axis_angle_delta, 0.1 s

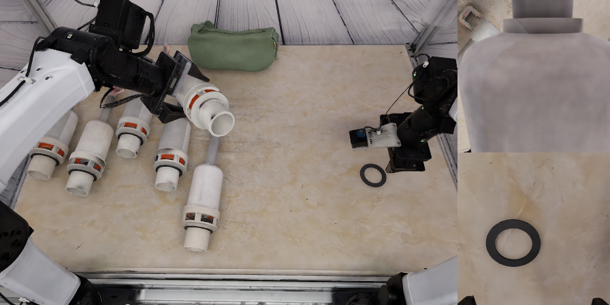R 324 -353 95, 8 0 -100, 100 0 8, 78. L 385 84 222, 23 -67 -71, 59 -49 65, 72. Camera 5 1 695, 47 2 -88, 1 -100 -1

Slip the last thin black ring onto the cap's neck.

right position: -1.8 -0.1 -1.0; rotation: -0.03 1.00 0.00 5.5; gripper: 7.8
left position: 0.5 0.0 0.3; rotation: -0.21 -0.96 0.19 1.3; gripper: 5.4
